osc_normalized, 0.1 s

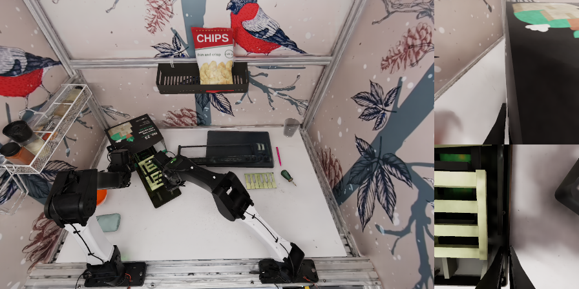R 360 137 20, 27 17 -95, 54 -84 1, 7. L 447 400 55, 68 45 -58, 55 -84 -1, 2. Camera -131 -52 874, 65 -1 -76, -2 -100 0

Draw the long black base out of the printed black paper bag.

[-0.069, -0.047, 0.011, 0.014, -0.018, -0.003, 1.00, 0.000, 0.000, 0.000, 0.000, 0.000, 0.000, 1.00]
